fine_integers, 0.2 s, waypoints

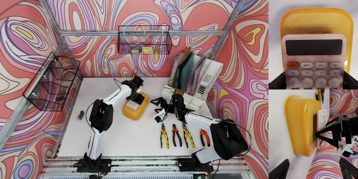R 341 -79 128, 46 77 -45, 23 38 89, 90. L 417 50 95, 26 -15 -95, -50 -86 0, 85. Camera -120 59 885, 63 0 -78, -1 -100 -1
34149,-7893,12843,6585,23673,14637,8954,41709,4970,9490,29224,-7868,4561,8543

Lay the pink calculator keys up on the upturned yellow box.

34162,-7898,12839,6601,23670,14633,9073,42080,4663,8244,29110,-7826,4773,7500
